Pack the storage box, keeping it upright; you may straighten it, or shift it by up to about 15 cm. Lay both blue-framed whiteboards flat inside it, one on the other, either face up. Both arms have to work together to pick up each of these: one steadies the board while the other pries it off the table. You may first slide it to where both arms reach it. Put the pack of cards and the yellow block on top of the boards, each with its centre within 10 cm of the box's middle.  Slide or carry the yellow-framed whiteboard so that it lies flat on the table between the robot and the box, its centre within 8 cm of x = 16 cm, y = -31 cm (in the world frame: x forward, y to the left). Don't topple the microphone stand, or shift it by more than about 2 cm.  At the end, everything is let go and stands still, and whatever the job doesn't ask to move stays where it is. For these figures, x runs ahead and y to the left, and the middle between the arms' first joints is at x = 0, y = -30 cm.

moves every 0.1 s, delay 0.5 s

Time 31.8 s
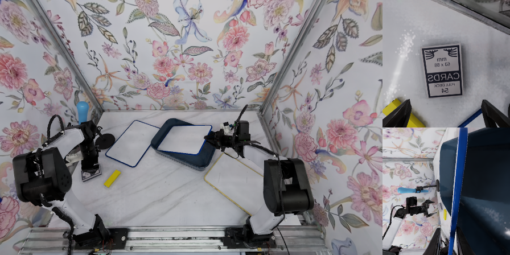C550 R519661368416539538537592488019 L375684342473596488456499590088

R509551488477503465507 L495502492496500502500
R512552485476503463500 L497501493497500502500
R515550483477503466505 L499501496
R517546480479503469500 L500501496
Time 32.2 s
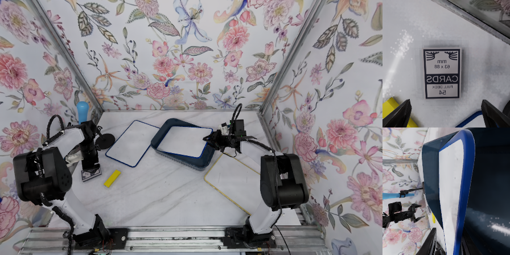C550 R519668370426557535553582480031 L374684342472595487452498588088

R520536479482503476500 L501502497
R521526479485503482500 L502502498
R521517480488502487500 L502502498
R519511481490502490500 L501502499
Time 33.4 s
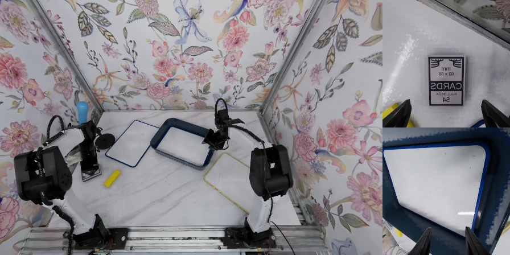C550 R521674368457588520581548466041 L373684340469594483452500588088

R510512489494502494500
R508511492495502495500
R505508494497501497500
R503507496
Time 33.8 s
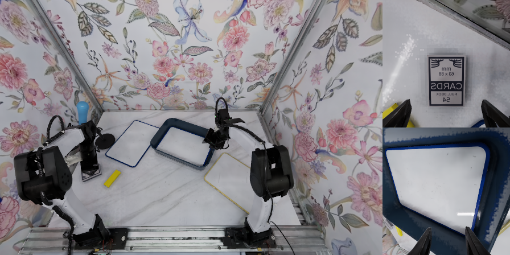C550 R521673368457588519581547466041 L373684340469594483452500588088

R501506497
R500504499
hold
hold
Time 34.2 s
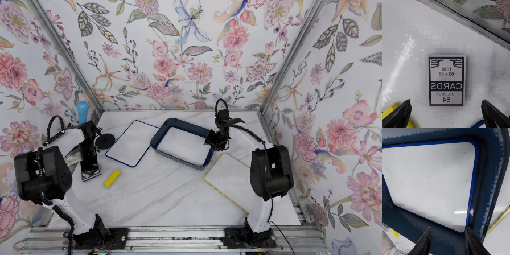C550 R524675366461591517583542463041 L373684340469594483452500588088

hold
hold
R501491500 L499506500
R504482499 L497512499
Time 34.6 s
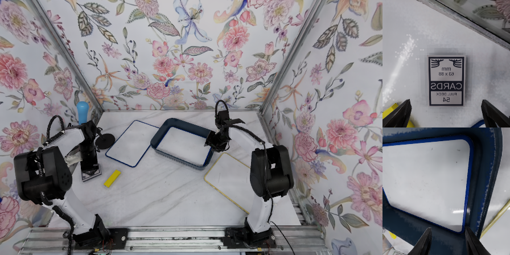C550 R524676365462591516583541462041 L373684340469594483452500588088

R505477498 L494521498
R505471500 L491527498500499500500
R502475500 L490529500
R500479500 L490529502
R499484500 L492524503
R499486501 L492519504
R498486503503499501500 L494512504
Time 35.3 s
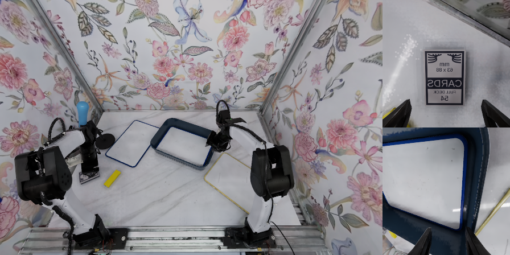C550 R526674364463592514583539460041 L372688338470594482451501587088

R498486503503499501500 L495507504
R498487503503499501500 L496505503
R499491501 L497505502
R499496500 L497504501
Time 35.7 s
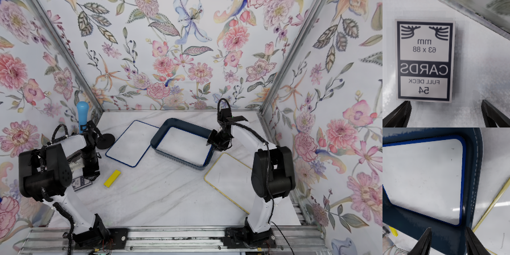C550 R527672363463592513583539460041 L371696337470594481451502587088

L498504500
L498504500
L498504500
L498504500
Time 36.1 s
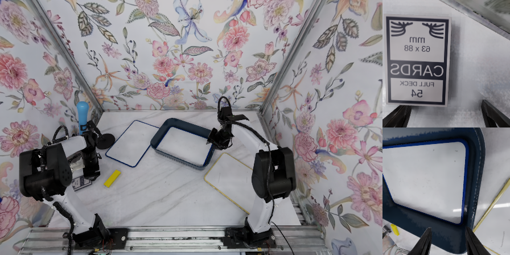C550 R526669364463591516583540462041 L370697338470594483451500587088

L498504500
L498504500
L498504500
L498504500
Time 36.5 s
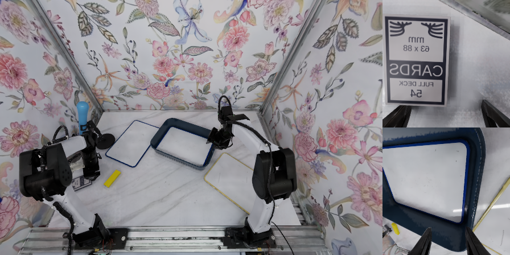C550 R526668364462591516583541462041 L370697338470594483451500587088

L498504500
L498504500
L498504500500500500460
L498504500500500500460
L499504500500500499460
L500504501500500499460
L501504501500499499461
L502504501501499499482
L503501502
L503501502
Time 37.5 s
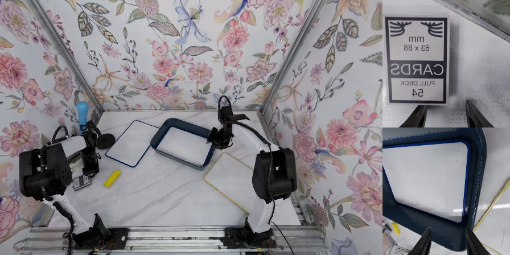C550 R526668364462591516583541462041 L369697338469594483452500588039

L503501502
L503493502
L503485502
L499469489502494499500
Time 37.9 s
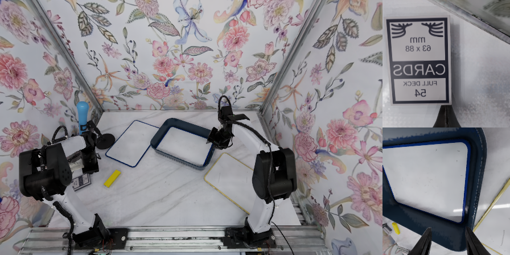C550 R526668364462591516583541462041 L369697337469593482452501588000

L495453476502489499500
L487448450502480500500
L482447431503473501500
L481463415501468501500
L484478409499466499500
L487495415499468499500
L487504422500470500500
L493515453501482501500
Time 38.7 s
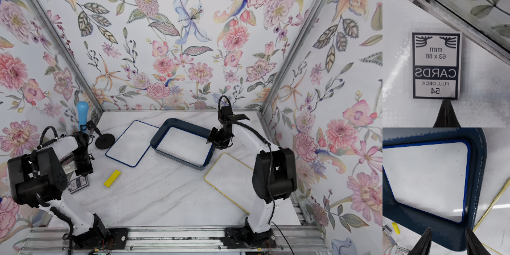C550 R526668364462591516583541462041 L363687326473594479438499578000

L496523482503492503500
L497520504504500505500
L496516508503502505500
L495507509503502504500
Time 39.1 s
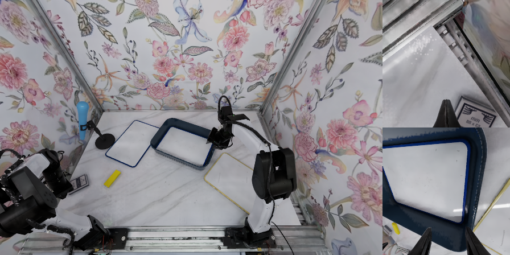C550 R526669364462591515583541462041 L357687295486594467413504549000

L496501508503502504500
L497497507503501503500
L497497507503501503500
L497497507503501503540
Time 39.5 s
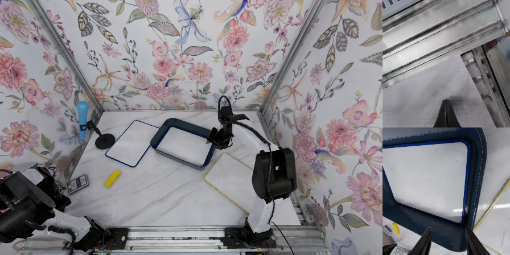C550 R526669364462591516583541462041 L357696289489594466409504540000

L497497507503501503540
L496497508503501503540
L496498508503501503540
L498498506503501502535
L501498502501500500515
